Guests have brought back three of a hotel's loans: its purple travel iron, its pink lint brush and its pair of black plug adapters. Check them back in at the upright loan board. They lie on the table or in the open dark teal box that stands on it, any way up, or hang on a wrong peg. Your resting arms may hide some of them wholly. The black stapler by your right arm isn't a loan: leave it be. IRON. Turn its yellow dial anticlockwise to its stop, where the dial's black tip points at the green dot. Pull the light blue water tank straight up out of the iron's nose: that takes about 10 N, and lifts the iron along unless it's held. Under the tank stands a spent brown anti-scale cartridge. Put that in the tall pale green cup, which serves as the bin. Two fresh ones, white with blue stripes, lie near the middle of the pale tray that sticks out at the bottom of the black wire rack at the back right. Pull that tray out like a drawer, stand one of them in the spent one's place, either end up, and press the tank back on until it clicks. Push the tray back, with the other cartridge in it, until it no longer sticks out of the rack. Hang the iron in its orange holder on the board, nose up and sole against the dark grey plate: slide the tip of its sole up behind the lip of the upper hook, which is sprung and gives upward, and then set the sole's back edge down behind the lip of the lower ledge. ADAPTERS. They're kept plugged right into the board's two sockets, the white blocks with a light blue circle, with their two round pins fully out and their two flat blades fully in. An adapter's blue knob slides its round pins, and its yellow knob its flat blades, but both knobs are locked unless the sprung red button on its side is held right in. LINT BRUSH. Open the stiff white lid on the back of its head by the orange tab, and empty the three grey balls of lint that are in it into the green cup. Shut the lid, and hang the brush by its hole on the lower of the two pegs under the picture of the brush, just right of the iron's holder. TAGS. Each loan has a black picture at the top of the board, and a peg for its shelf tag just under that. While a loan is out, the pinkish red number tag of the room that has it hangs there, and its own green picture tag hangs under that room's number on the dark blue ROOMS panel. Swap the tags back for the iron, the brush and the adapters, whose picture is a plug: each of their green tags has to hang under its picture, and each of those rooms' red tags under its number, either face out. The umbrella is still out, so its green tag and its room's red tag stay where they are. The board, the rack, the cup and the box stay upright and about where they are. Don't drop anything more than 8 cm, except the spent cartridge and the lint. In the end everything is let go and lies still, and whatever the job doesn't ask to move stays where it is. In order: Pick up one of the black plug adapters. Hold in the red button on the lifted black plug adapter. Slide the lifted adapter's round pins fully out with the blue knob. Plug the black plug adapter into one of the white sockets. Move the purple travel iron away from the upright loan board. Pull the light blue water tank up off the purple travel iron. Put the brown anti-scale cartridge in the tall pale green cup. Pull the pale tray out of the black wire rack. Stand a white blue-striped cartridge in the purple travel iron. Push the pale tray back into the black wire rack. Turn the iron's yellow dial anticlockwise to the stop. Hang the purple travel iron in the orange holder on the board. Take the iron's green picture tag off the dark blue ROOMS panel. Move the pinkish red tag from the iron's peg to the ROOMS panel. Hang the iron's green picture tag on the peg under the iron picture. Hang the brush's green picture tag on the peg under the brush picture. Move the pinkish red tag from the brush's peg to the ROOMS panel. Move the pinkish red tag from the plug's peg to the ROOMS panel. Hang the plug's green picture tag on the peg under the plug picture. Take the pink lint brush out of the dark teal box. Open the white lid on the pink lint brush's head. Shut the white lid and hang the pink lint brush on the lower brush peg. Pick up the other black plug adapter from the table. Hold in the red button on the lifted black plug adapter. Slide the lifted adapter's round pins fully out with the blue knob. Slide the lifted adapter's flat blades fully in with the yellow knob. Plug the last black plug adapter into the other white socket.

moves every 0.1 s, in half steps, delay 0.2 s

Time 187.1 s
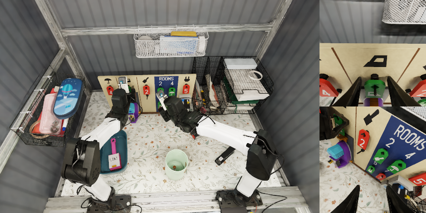C553 R504668382477542588589473536051 L456660407499517599600500501050

R488496560542566559500 L497494426
R487484569533546545500 L502490438500500500500
R499466567526528533500 L504498462
R506462560519518523500 L503514476
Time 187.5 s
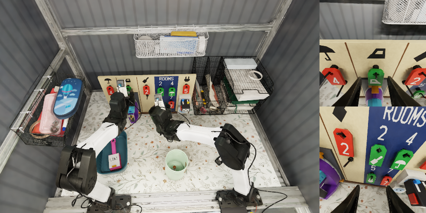C553 R499678390500526597599489503051 L455657399499515599600500501050

R512466539513514515500 L503514485
R508474522509510511500 L503512485
R501480507508506506500 L503512485
R500482503507506505500 L503512485
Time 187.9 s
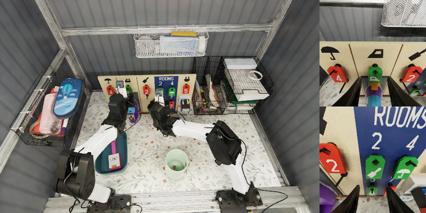C553 R501675398504521598600496497051 L456657398499515599600500501050

R501484502507506505500 L501510486
R500484500507506505500 L499504490
R500486500507504505500 L498500494
R497488500504502505500
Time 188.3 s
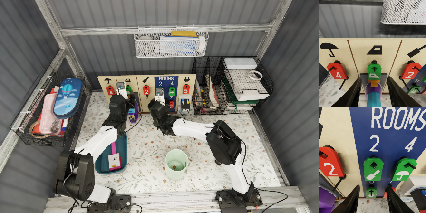C553 R501675398505520598600497495051 L456659396499517599600500501050

R497492500 L502504499
R496496498
hold
R499502498
